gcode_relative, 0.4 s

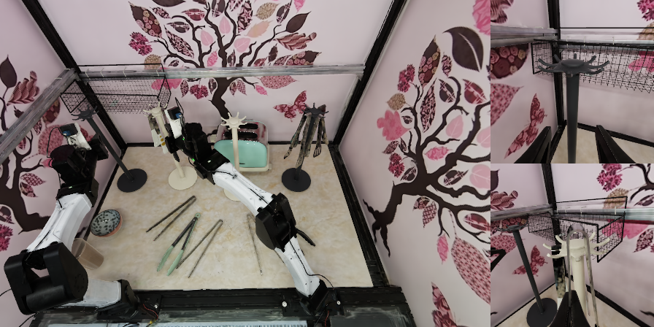R 479 172 377, 71 70 2, 70 -71 -9, 3. L 460 438 355, 96 27 -1, 27 -96 0, 45. Camera -108 -95 883, 64 0 -77, -2 -100 -2

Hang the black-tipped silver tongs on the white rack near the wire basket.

T1 G91 G1 X13.2 Y12.3 Z-8.0 A-0.1 B-0.5 C-0.1 S0.0
T2 G91 G1 X0.0 Y0.0 Z0.0 A0.0 B0.0 C0.0 S45.2
